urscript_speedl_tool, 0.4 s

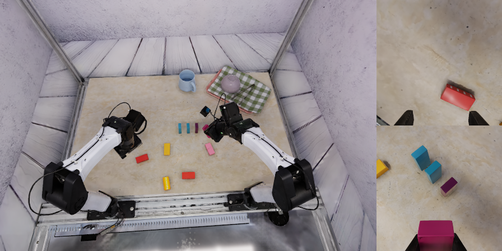R 93 825 424, -50 79 35, 63 6 78, 28. L -266 846 338, -20 98 8, 70 8 70, 52. Camera 955, 0 88 48, 100 0 0

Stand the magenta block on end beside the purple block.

speedl(in_tool([-0.072, 0.101, 0.078, 0.70, 0.73, -0.40]), a=5) # right
rq_move(205) # right
speedl(in_tool([-0.070, 0.208, 0.055, 0.00, -0.53, 0.92]), a=5) # left
rq_move(107) # left
